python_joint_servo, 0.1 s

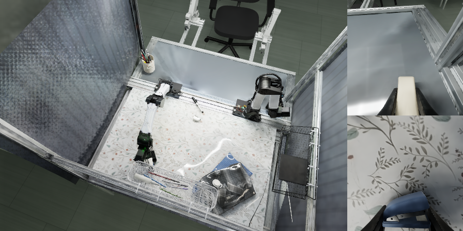R joints 4 148 129 -50 -12 -30, 575 -226 18, 33 24 -91, 59 -81 0, 57. L joints 96 84 12 7 -59 -61, -163 482 15, -87 12 -47, 14 99 -1, 22. Camera 866 33 1448, -43 -14 -89, -32 95 0
right.servo_j([0.066, 2.580, 2.260, -0.881, -0.213, -0.519])
right.gripper.move(0.057)
left.servo_j([1.684, 1.463, 0.213, 0.127, -1.022, -1.061])
left.gripper.move(0.022)

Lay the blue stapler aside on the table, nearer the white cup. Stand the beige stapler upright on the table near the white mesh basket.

right.servo_j([0.055, 2.564, 2.245, -0.865, -0.232, -0.524])
right.gripper.move(0.053)
left.servo_j([1.663, 1.435, 0.212, 0.105, -1.051, -1.065])
left.gripper.move(0.017)
